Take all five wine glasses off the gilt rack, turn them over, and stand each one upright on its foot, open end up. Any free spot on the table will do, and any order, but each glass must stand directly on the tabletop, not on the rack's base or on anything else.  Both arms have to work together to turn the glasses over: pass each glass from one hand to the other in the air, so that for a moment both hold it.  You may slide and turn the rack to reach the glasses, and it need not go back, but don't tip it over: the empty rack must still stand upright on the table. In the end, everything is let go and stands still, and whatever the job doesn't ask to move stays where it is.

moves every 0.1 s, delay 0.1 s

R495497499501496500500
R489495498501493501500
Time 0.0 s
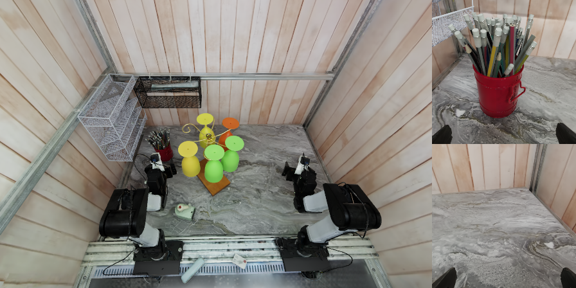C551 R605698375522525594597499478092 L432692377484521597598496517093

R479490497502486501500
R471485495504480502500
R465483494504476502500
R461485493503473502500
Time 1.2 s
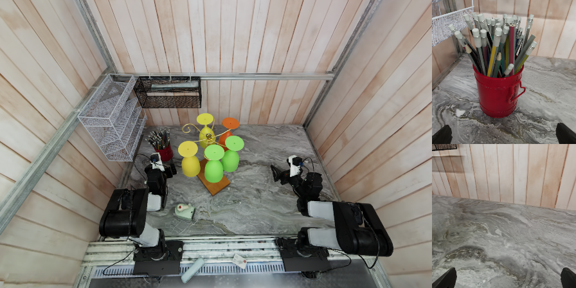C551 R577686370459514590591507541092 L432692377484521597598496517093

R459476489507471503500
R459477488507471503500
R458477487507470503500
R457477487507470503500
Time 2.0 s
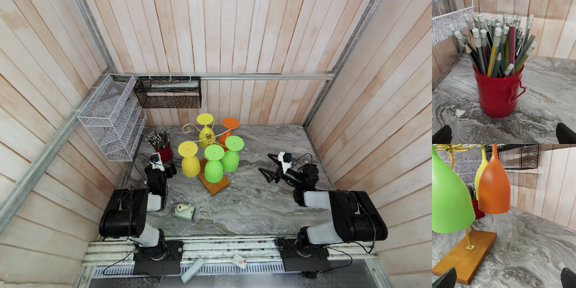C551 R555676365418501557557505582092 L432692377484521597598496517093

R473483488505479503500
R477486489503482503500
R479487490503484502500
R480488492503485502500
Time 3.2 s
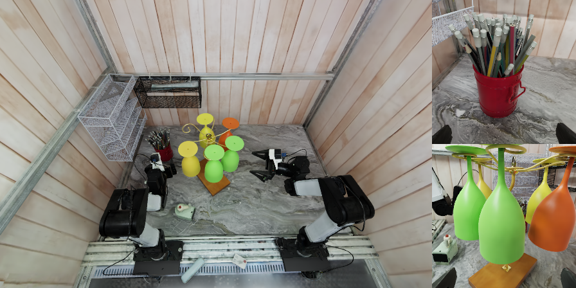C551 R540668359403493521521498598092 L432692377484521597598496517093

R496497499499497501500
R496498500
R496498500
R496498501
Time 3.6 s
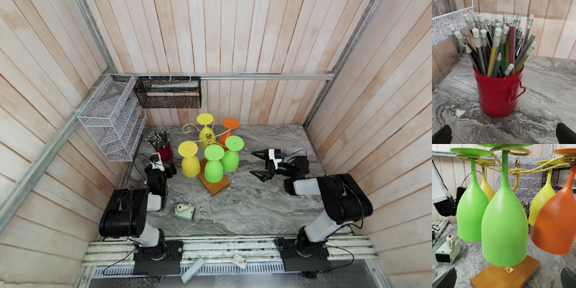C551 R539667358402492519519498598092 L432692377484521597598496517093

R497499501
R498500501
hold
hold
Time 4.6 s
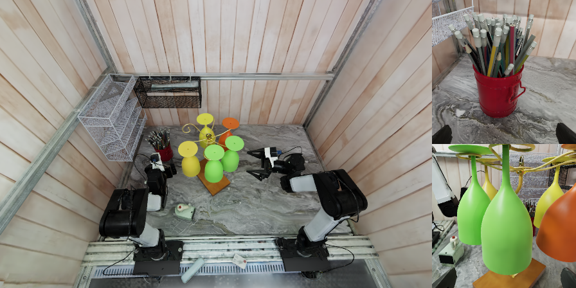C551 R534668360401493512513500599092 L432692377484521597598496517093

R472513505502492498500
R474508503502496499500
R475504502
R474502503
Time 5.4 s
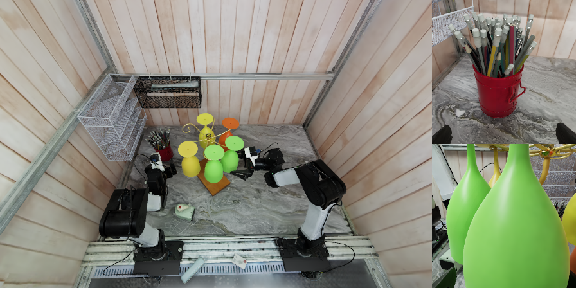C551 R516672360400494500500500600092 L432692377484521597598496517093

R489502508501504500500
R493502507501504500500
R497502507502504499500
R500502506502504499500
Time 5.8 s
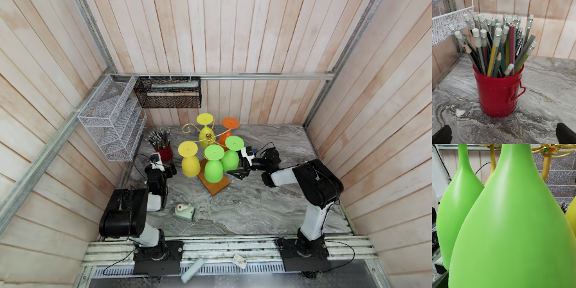C551 R513673361400494501501500600092 L432692377484521597598496517093

R500501505502503500500
R501499504502503500500
R501499504502503500500
R500499503502502500493
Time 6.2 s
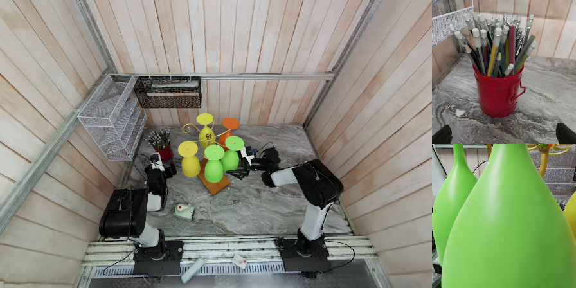C551 R513673361400495502502501600092 L432692377484521597598496517093

R500499502502501500493
R500498501501501500486
R500498501501500500486
R501498500500500500486
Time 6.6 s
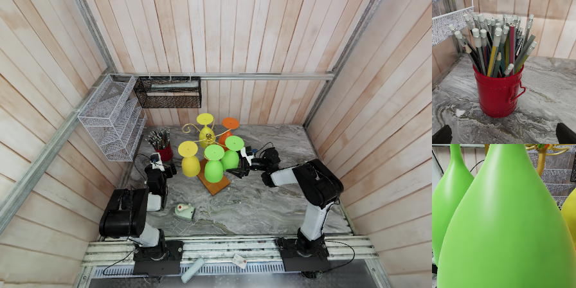C551 R513673362400495504504499600082 L432692377484521597598496517093

R500498500500500501493
R501499499500500501493
R501497500500500500493
R502495500
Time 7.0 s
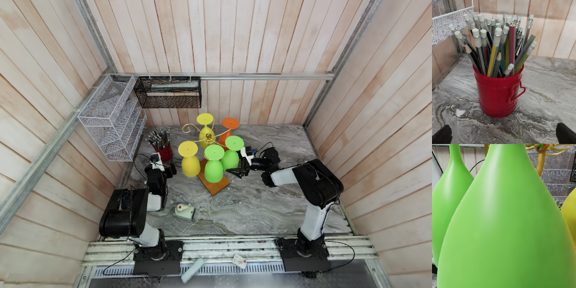C551 R513673362400495504504499600081 L432692377484521597598496517093

R503493500501500499490
R504492500501500498490
R505490499
R506489498502499498490
R507490496503499498490
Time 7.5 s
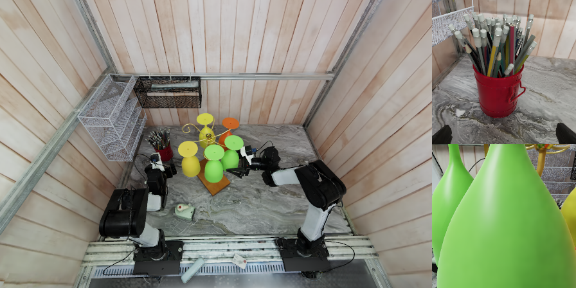C551 R513673362400497504504500600081 L432692377484521597598496517093

R508491494503499498490
R508492492503499497490
R508494490502499497490
R506498489502499497490
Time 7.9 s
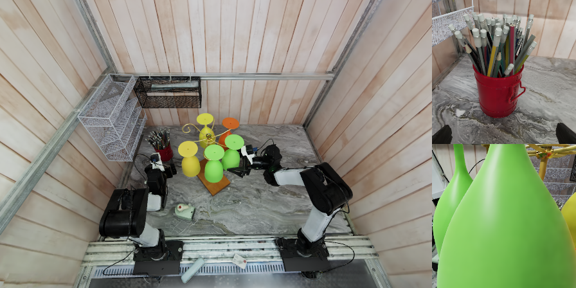C551 R514670361400499504504497600081 L432692377484521597598496517093

R505501489501499497490
R502503490502499496490
R500502490502498496490
R499501493503498497490
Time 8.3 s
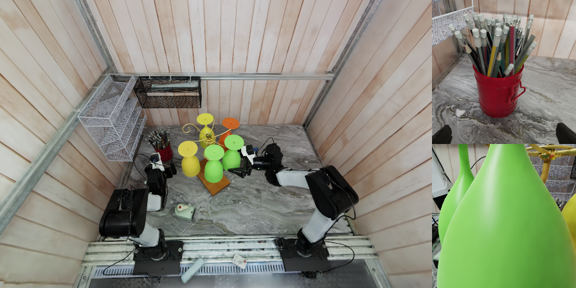C551 R514670360400503505505498600081 L432692377484521597598496517093

R496500494503498497490
R493498497504498497490
R492495499504498498490
R493493503504498498490
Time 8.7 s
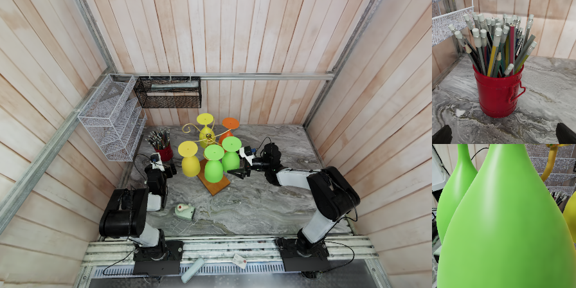C551 R513672360400507505505497600081 L432692377484521597598496517093

R493496505503498498490
R493499506500498498490
R492503507497498499490
R492508506493497499490
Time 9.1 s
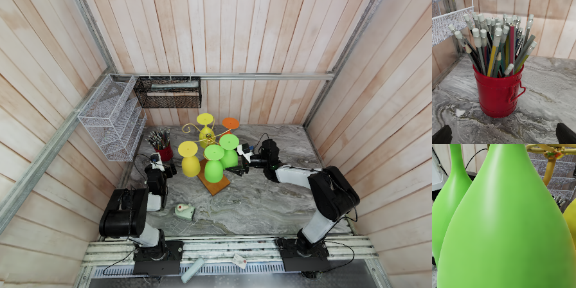C551 R512669361400508505504494600081 L432692377484521597598496517093

R492510506489497499490
R494507503485497500490
R495503500482496500490
R500498499480497501490
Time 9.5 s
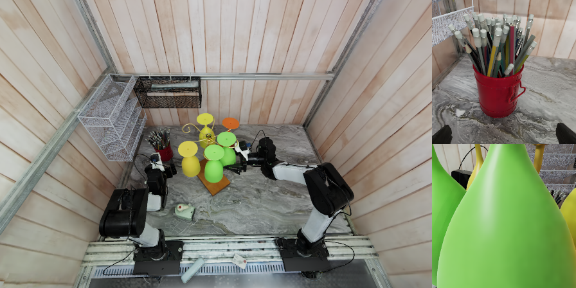C551 R510671365400509504504502600081 L432692377484521597598496517093

R503493498478496501490
R510491499480498501490
R516489501482499502490
R522491502490500502490
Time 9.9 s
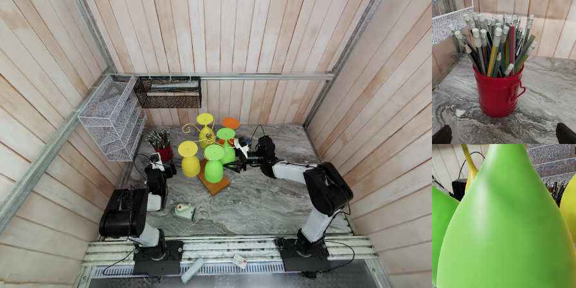C551 R510671365400510502504520598081 L432692377484521597598496517093

R526492502497500503490
R527495498504499504490
R526499494508497504490
R522499491510496504490
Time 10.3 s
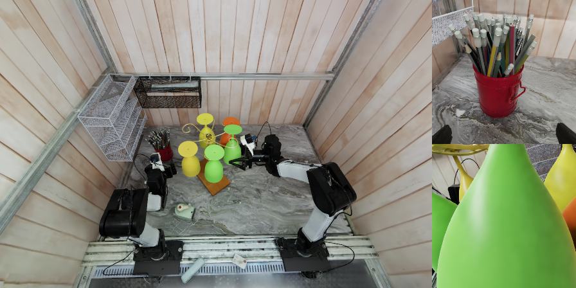C551 R517671368401508506508525597081 L432692377484521597598496517093

R518496492511496504490
R515495491510496503490
R514495492509496503490
R513496493508496502490
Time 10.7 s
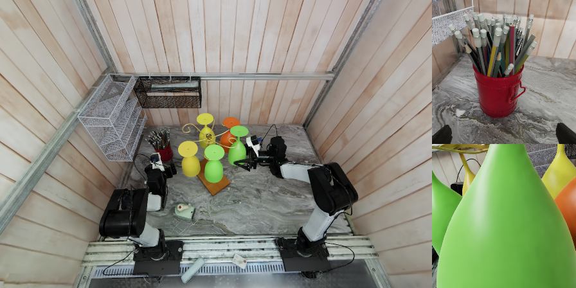C551 R522671369400505506507519598081 L432692377484521597598496517093

R513497493507497502490
R513498493507497502490
R512499492506497501490
R509498492505497501490
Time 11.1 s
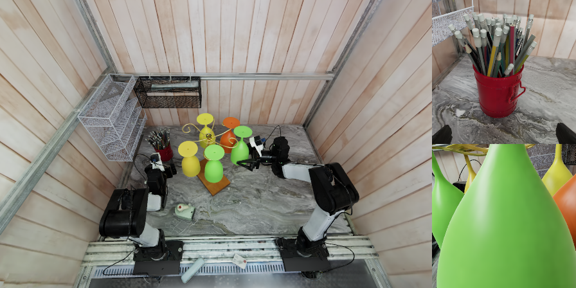C551 R525670369400504506506514599081 L432692377484521597598496517093

R506498492504497501490
R504498492503497501490
R504498492502497501490
R504499492502497501490
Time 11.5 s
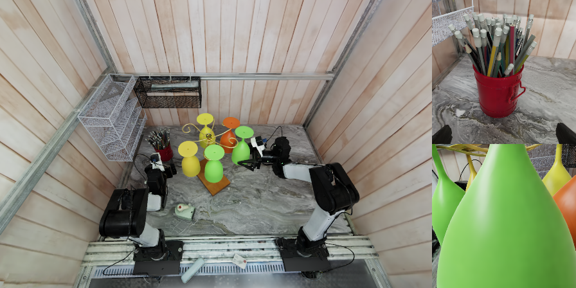C551 R526670369400503506506512599081 L432692377484521597598496517093

R504499493502497501490
R503499494
R502498496
R501498498
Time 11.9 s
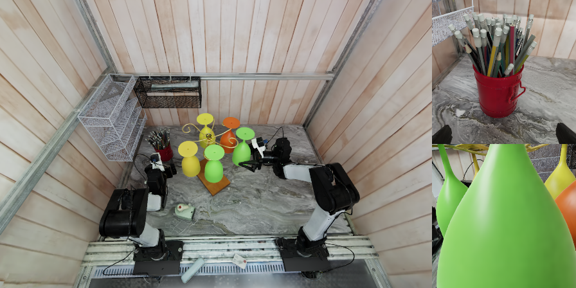C551 R526670367400503504504511599081 L432692377484521597598496517093

R501498499
hold
hold
hold
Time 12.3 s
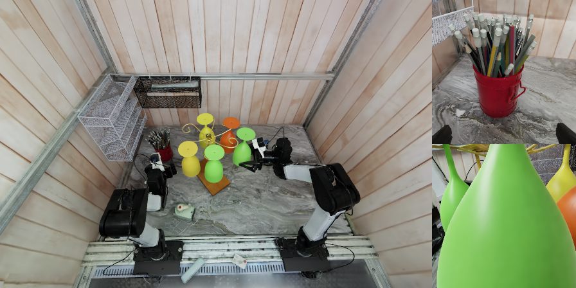C551 R527670367400502503503510599081 L432692377484521597598496517093

hold
hold
R504501498495501500490 L505498490498502500460
R507500495492502501490 L510496480495503501460
R512501490486503502490 L517495468493505501464
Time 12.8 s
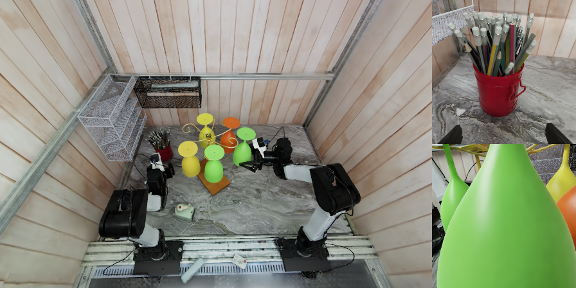C551 R527670366400502503503511599081 L432692375484522596598496517064

R515501488483503503490 L522497462491506501483
R513500490485502503490 L520508466489506501491
R513500489482503503490 L518517467486505502500
R514502486479503504490 L517522466484504502500
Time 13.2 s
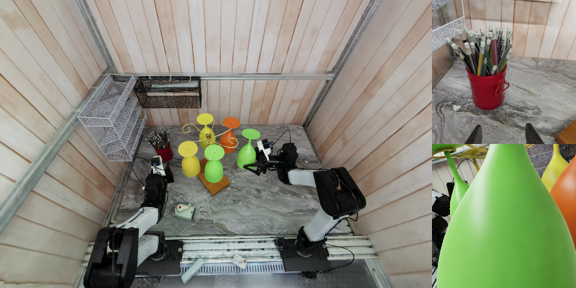C551 R532671363400501507507527596081 L439685366491521597599496510037

R515504484476503504490 L520520463485504503500
R514505485475503504490 L520518462487503503500
R511504486474503504490 L519520463487502503500
R509504485474503504490 L518523464487500503500
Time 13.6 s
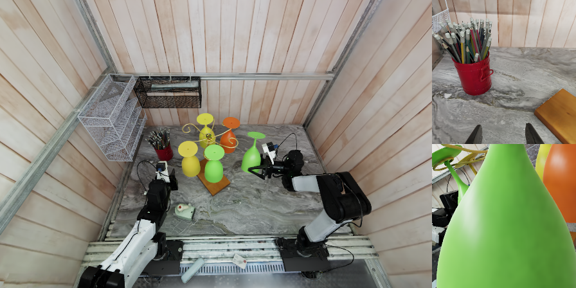C551 R537673358401500511509549586081 L448684356499527596600498502037

R507503486474504504490 L517521466488499503500
R506504488474504503490 L517517468490498503500
R504502492475504503490 L518508472493497503500
R503502495476505502490 L520498475495496502500
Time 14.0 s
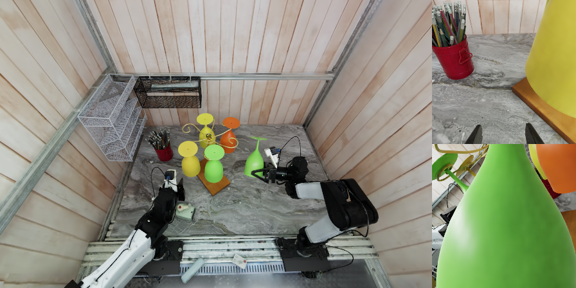C551 R539674352401500512509570571081 L459687346507534594600499493037

R502504498478505502490 L517488481499494501500
R501504499479505502490 L516482484501493500500
R500504500479505501490 L516481486502493500500
R499503499479505501490 L520478486503494499500
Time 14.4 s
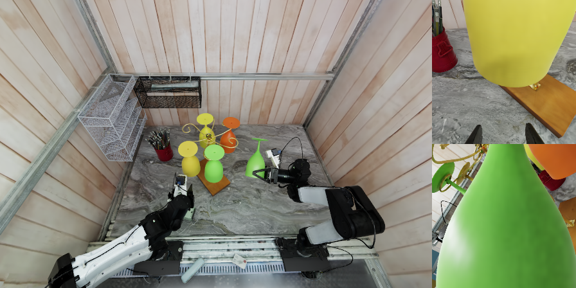C551 R540673349401500515509582557081 L470685338511538592599500488037

R499503501484505501490 L511480491504493498500
R498504501483505501490 L511479492505494498500
R496504501482504501490 L514477491505495498500
R494501499481504501490 L523472488506498497500
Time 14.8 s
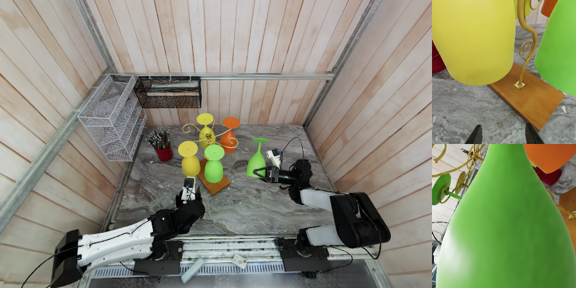C551 R541672348402502518509590543081 L478681334512537592599500487037

R495500499485503501490 L517476492505497497500
R494500499484504501490 L515478495506497498500
R493500500482504501490 L518477495507498498500
R492498499481504501490 L527471494508500497500
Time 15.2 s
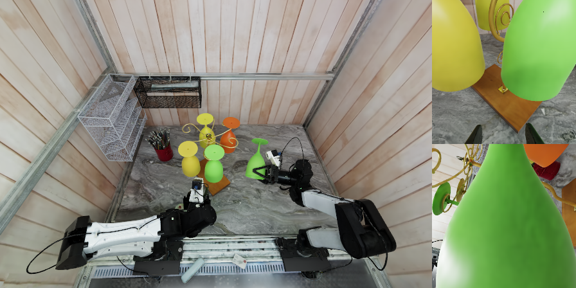C551 R539671347402503520509595530081 L488675331515534593599499485037

R494500501485503500490 L521475495507500497500
R493498503484504500490 L522473499507499496500
R492495503484504500490 L526472501508500495500
R490490503483504501490 L535468501509502495500
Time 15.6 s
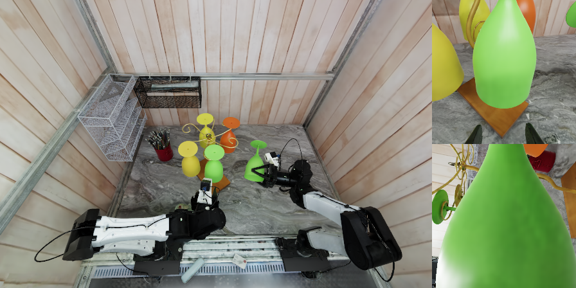C551 R538670345402505521509599514081 L497670330518530594598498481037

R492489505488503501490 L526473500507501496500
R491489505487504501490 L527472504508502496500
R491489505486504501490 L528472507508502496500
R490486504486504501490 L531474508508502496500
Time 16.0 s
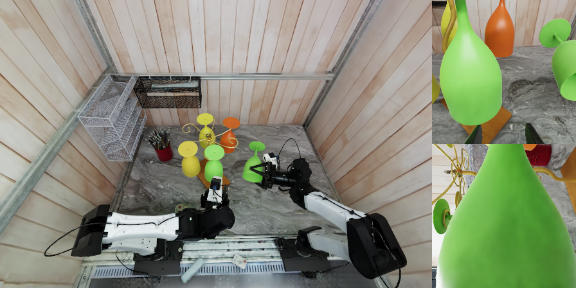C551 R536668344403508522508600500081 L507665330523524594597496477037

R491486505488504501490 L528475507507502496500
R491487505488504501490 L523476508506502496500
R491489504488504501490 L518479508505502496500
R491488504489503501490 L517482508504502497500
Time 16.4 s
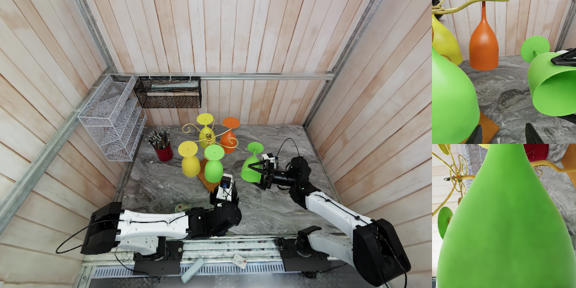C551 R534665344403509523507599489081 L514661332526519595597496474037

R492487505491503501490 L515485506504502497500
R493488505492503501490 L513486505503502497500
R494490505494503500490 L510488504503502497500
R493489504495502500490 L507489504502501498500
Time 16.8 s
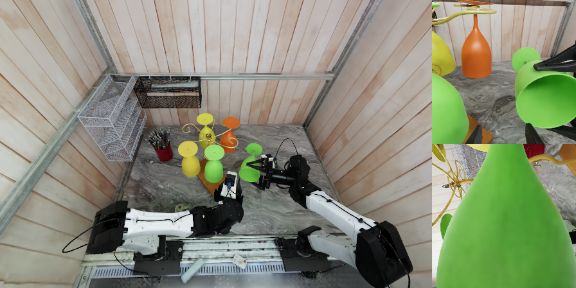C551 R532663344404511524506597476081 L519659333528515595596495472037

R492487504495502501490 L505490503
R492485504494502501490 L503492502
R493487503496502501490 L502492502
R495489504498502501490 L502494502
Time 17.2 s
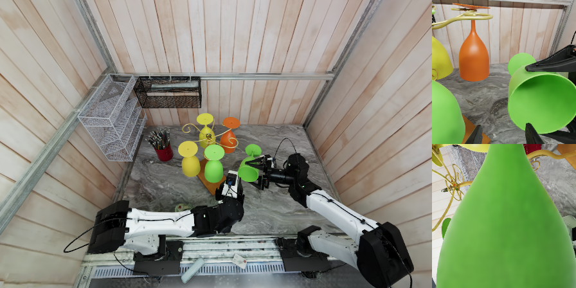C551 R531662344404513524505595469081 L520658334529514595596495472037

R496492504 L502493502
R496492504 L502495501
R496492504 L501497501
R496492504
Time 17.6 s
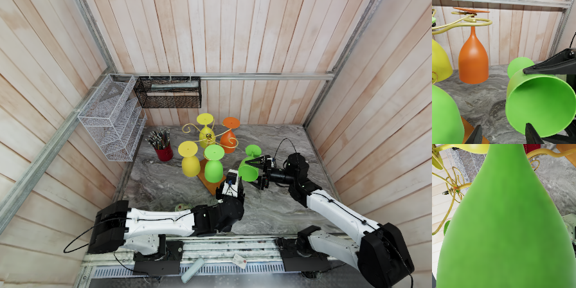C551 R530661344404513525504594466081 L520656334529513595596494472037

R497493503
R498496503
R499499502
hold
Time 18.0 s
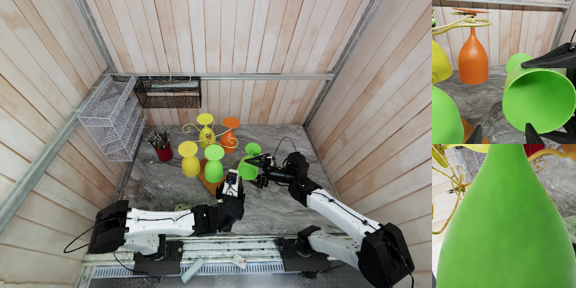C551 R530659344404512526504595468081 L520656334529513595596494472037

hold
hold
hold
L502501508499502499500
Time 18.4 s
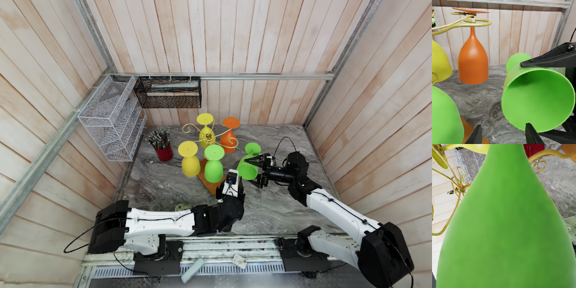C551 R529659345404512526504595468081 L520656334529513595596494472037

L503502516499504499500
L503502514499504499500
L506503512500504500500
L509504509500504501500
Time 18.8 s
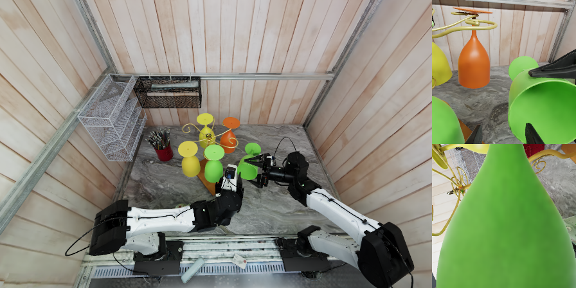C551 R529659345404512526504595468081 L520656339530514594595492471037

L508505510
L506502509
L506498506
L505497506
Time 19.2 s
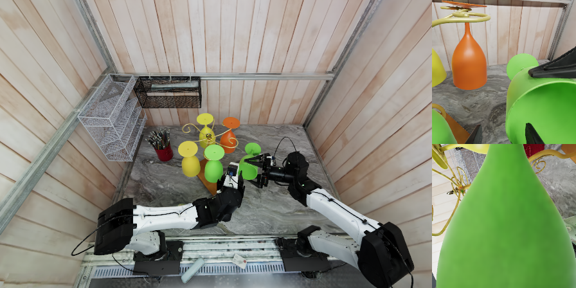C551 R529659345404512526504595468081 L522658342531515594595494469037

L505498507
L505499508
L504499507
L504498503
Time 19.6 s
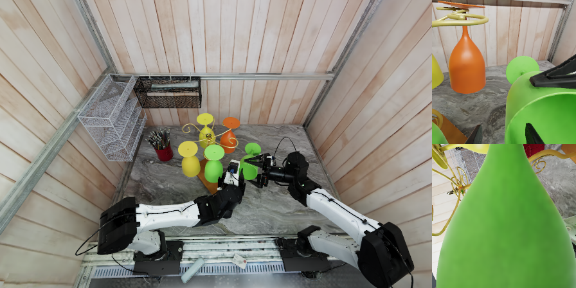C551 R529659345404512526504595468081 L523658345532515594595494469037

L503498501
L502498500500501499495
L501498500500500499495
L501498500500500499490
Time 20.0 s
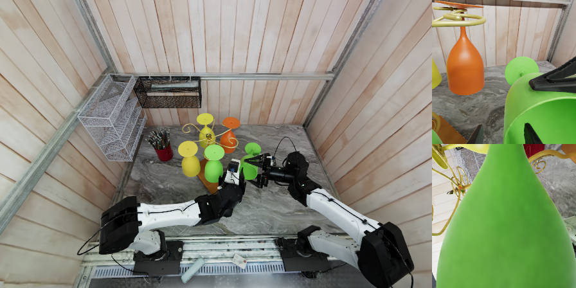C551 R529659345404512526504595468081 L523658345532515594595494468034

L501498500500500499490
L500499500500500499490
L500500500500500499490
L500500500500500499490
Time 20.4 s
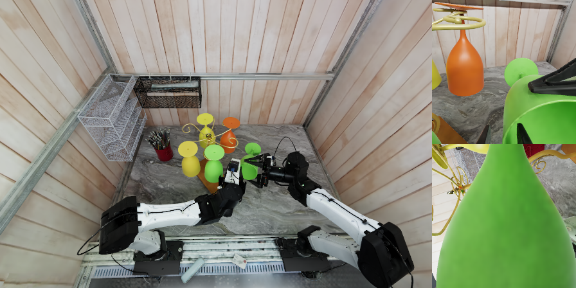C551 R529659345404512526504595468081 L524658346532514594595493468020

L500500500500500500491
L500501500500500500493
L500501500500500500495
L499501500500500500495
